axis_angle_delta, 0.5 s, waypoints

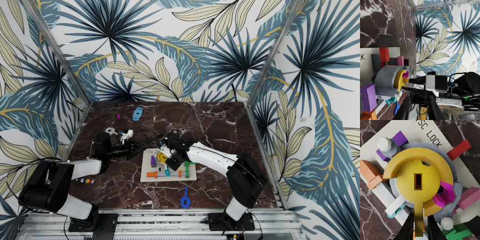R 252 -39 82, 19 27 -94, 81 -58 0, 20. L 299 99 151, 26 -95 -15, 1 -16 99, 24. Camera -113 -65 890, 62 -1 -79, -1 -100 1

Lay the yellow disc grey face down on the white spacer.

right position: -0.6 -0.9 3.2; rotation: 0.69 -0.36 0.63 1.0; gripper: 1.9
left position: 8.4 1.8 -2.1; rotation: 0.42 0.58 0.70 19.8; gripper: 2.4
